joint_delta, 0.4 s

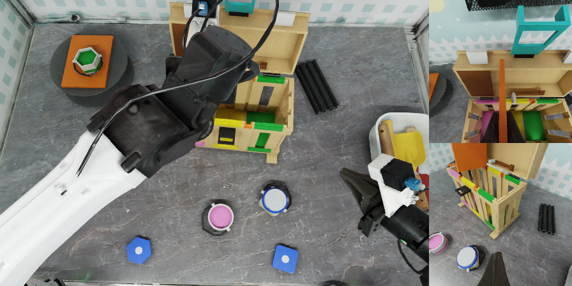R joints -7 39 32 -25 -41 -24, 249 -226 208, 72 57 -40, 62 -78 2, 0. L joints -44 105 107 -42 -32 -23, 419 23 306, 84 -7 -54, -8 -100 0, 6. Camera 122 1 729, 33 2 -94, 3 -100 -1

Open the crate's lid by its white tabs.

L499492460539496496494
